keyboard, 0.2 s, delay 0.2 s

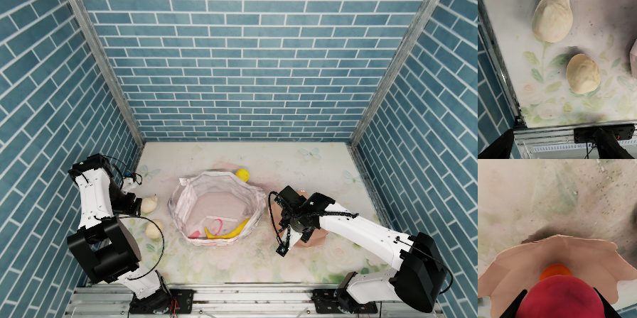R 199 782 335, 2 98 21, -80 -11 58, 61. L -388 719 363, 1 100 -2, 99 -1 -11, 86. Camera 886, 0 76 65, 100 0 0

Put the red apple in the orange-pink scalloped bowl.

R> a1 f11 w4 x7 L> x1
